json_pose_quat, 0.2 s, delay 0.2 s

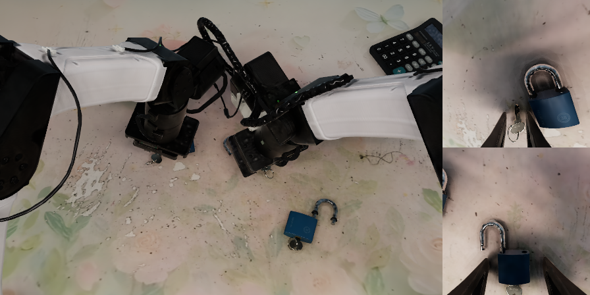R 343 -58 15, 36 19 -91, 48 -88 0, 68. L 348 111 17, 19 20 -96, -24 -94 -24, 25. Camera -117 -12 716, 56 2 -83, 2 -100 -1
{"right": {"position": [0.343, -0.058, 0.015], "rotation": [0.050, -0.948, -0.242, -0.201], "gripper": 0.068}, "left": {"position": [0.348, 0.111, 0.017], "rotation": [0.112, -0.981, 0.131, -0.084], "gripper": 0.025}}

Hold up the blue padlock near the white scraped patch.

{"left": {"position": [0.339, 0.120, 0.042], "rotation": [0.020, -0.989, 0.115, -0.096]}}
